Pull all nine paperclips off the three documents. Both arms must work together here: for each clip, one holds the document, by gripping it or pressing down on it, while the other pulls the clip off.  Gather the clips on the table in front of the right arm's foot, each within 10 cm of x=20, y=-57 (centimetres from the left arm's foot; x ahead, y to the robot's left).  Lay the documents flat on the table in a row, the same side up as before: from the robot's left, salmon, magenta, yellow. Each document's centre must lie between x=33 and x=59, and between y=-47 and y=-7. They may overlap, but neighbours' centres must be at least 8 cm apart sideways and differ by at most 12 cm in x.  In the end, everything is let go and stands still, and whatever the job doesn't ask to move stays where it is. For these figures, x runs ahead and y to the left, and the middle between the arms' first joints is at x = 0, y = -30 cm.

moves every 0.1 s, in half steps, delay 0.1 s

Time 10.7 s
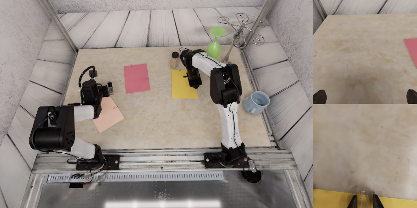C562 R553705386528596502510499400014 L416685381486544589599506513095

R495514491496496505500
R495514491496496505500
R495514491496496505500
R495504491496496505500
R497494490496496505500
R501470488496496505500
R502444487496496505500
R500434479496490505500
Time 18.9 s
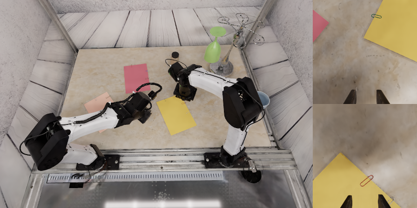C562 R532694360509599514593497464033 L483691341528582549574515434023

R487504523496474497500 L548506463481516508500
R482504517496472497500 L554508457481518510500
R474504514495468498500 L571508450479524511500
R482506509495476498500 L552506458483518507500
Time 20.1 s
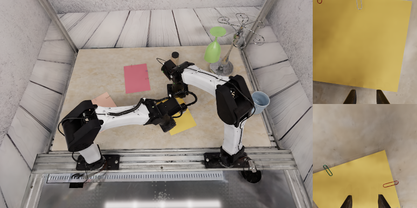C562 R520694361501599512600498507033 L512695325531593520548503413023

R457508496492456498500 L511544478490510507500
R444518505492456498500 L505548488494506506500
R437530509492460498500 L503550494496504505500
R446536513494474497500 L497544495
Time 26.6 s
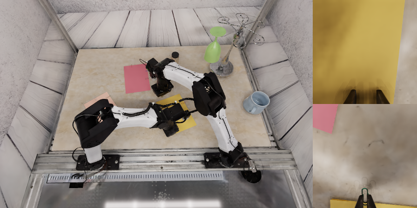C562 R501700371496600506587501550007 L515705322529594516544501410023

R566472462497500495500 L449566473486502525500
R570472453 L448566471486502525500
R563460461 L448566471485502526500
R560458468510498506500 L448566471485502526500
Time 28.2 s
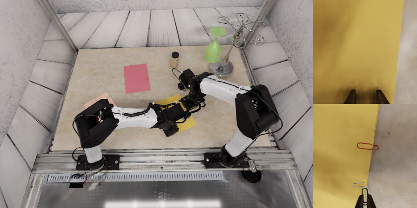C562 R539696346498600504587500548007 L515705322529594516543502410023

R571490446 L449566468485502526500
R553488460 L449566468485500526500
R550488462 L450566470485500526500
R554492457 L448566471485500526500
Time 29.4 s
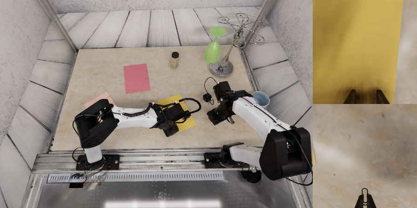C562 R567695327498600507588499547007 L515705322529594516543502410023

R534520461499494503500 L448566471485500526500
R526512472502494504500 L448566471485500526500
R516512483504492503500 L448566471485500526500
R508516489502492504500 L448566471485500526500
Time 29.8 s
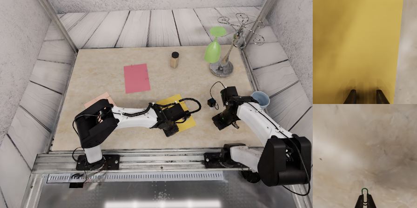C562 R573698322498600505588499547007 L515705322529594516543502410023

R506518490502494504500 L448566471485500526500
R503516494504496503500 L448566471485500526500
R503514496505498502500 L448566471485500526500
R503512496506498503500 L448566471485500526500
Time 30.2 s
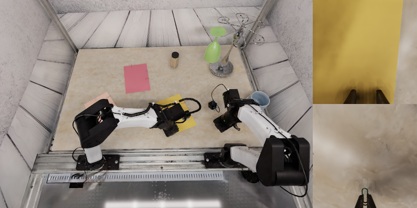C562 R575701320498600503587500549007 L515705322529594516543502410023

R504510498506498503500 L448566471485500526500
R504510498506498503500 L448566471485500526500
R498506501504498503523 L448566471485500526500
R496502502504498503523 L448566471485500526500
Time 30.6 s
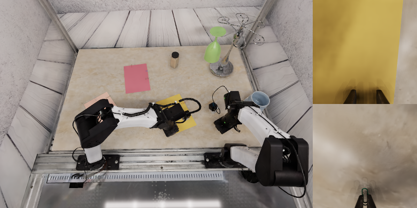C562 R576703319498600504587500549010 L515705322529594516543502410023

R496500502504498503515 L448566471485500526500
R496500500 L448566471485500526500
R496500500 L448566471485500526500
R495500498 L448566471485500526500
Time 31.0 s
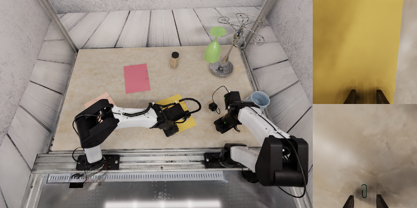C562 R576703320498600504587500550029 L515705322529594516543502410023

R496500497 L448566471485500526500
R496500497 L450566470485500526500
R496500497 L450566470485500526500
R496500497 L448566471485500526500
R496500497 L448566471485500526500
R496500497 L448566471485500526500
L448566471485500526500
L448566471485500526500
L448566471485500526500
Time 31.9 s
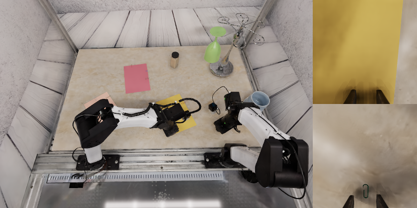C562 R576703319497600505586500550029 L515705322529594516543502410023

L448566471485500526500
R498490501501496502500 L456556474487500523500
R500480500502490504500 L465546478489500517500
R501462502503476505500 L479516486491500512500
R499446503504464507500 L494488494494500506500
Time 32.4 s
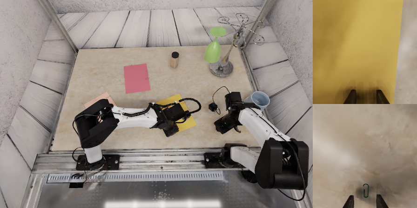C562 R576703319496600506585501552029 L515705322529594516543502410023

R493446517504452512500 L497460495493500508500
R487456523502444512500 L502434495492502511500
R477474542500440513500 L503434496491502514500
R469484560500438513500 L493450492490502519500
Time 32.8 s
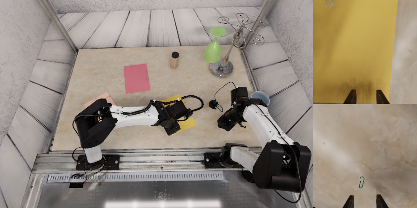C562 R575696323490599508573502568029 L517699322528595515543501410023

R465488578503440514500 L479482486486504525500
R463488591508440514500 L474506485484504529500
R469488569510454510500 L473520483486504525500
R468490572510456510500 L476530486489504522500
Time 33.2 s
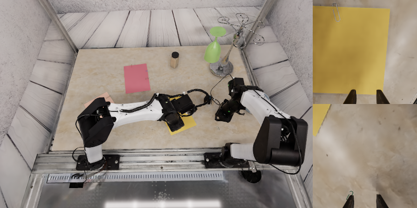C562 R572696333482598502552507585029 L518693323523597512542501409023

R465490574508452511500 L481536490492504518500
R469492564505462509500 L490530494493502513500
R461494562506458511505 L493538495494502510500
R452492555504454512505 L495542496495502507500
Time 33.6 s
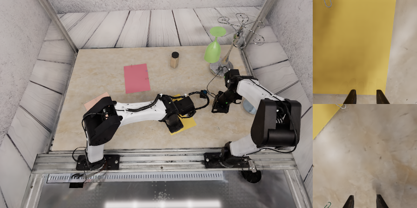C562 R569695343478598502534506594030 L516697322516598509542501409023

R431492553503446514500 L495544496497502506500
R414494539501442515500 L493550495497502506500
R404494520501442515500 L486550491495502507500
R401494510499444514500 L484548491496502509500
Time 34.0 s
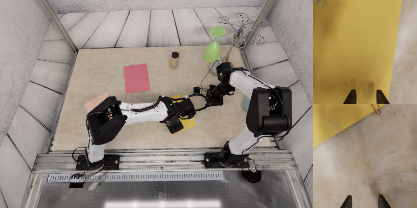C562 R559695352473596499509503600033 L517702322515598508542501409023

R428496502497460511500 L485536492495502507500
R429498504497460511500 L477536487493502513500
R430498501497462511500 L471542484492502515500
R436498503496466509500 L468544483491502516500
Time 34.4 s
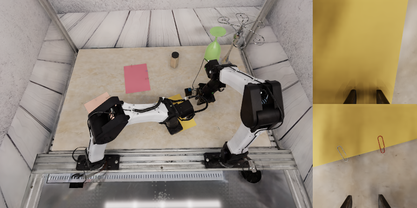C562 R548694355469595495486501599033 L516705322515599508542501409023

R438504504495472507500 L463550481490502519500
R450510504494478506500 L459554479489502522500
R454512507494482506500 L456558478487502523500
R457512505493486504500 L454560477488502525500
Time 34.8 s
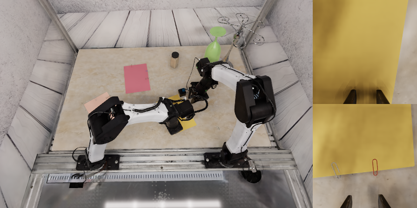C562 R540695357467594491472499596033 L516705322515599508542501409023

R463510504495488503500 L451562476486502525500
R469508505495492503500 L450564475486502525500
R472510504495494503500 L450564475486502525500
R474512507495496503500 L447566474487502527500
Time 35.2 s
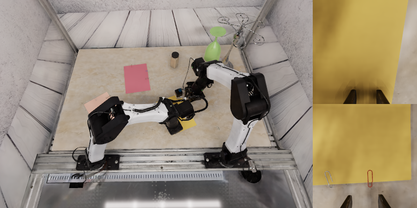C562 R536697358467594489467500595033 L516705322515599508542501409023

R474512507496496502500 L446568475486502528500
R473512508 L445570473486502528500
R476508506 L445568473486502528500
R481506503 L445568473486502528500
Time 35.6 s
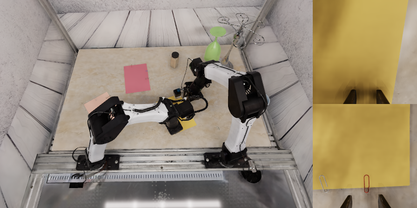C562 R534698359467594488466500594033 L516705322515599508542501409023

R486504503 L445568473486502528500
R487504500 L445570473486502528500
R487504500 L445568473486502528500
R487504500 L445568473486502528500
R487502500 L445568473486502528500
R487504500 L445568473486502528500
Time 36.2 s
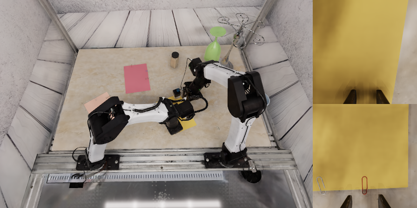C562 R534699360467594489465499594033 L516705322515599508542501409023

R488502499 L445568473486502528500
R491502496 L445568473486502528500
R492502498 L445568473486502528500
R491502496 L445568473486502528500
R491502496 L445568473486502528500
R491502496 L445568473486502528500
R491502496 L445568473486502528500
R491502496 L445568473486502528500
R492502498 L445568473486502528500
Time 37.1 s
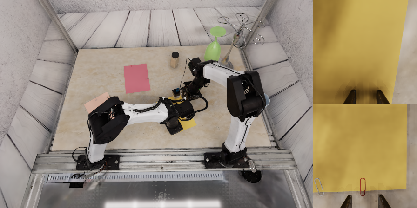C562 R533699360466593488465499594033 L516705322515599508542501409023

R496500497 L445568473486502528500
L445568473486502528500
R502500495 L445568473486502528500
R502500495 L445568473486502528500
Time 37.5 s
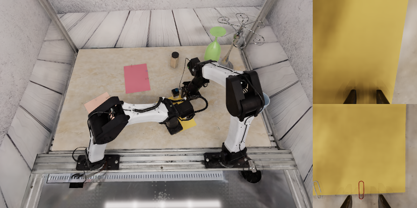C562 R532699360466593488465500594033 L516705322515599508542501409023

R502500495 L445568473486502528500
R502500495 L445568473486502528500
R503500496 L445568473486502528500
R503500496 L445568473486502528500
L445568473486502528500
L445568473486502528500
L445568473486502528500
L445568473486502528500
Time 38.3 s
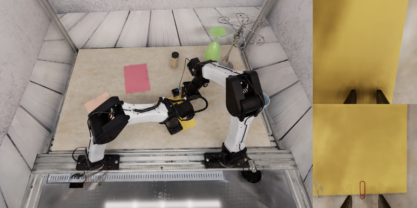C562 R532699360466593487465500594033 L516705322515599508542501409023

R505510497 L445568473486502528500
R509520495498500501500 L445568473486502528500
R509528495 L445568473486502528500
R511534494 L445568473486502528500
R511534494498500501500 L445568473486502528500
